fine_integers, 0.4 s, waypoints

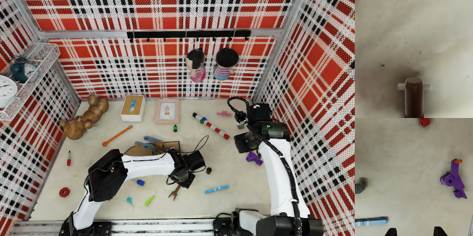R 262 -327 235, 40 -2 -92, 22 -97 12, 32. L 202 -89 22, 15 -9 -99, -56 -83 -1, 12. Camera -133 -64 879, 64 0 -77, -1 -100 -1
26228,-32729,23505,29835,3691,6177,3192,20200,-8934,2235,29524,-9131,2587,1223

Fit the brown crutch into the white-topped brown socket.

24135,-28356,34830,25409,10754,7947,3090,18985,1211,10402,29358,-4913,574,0
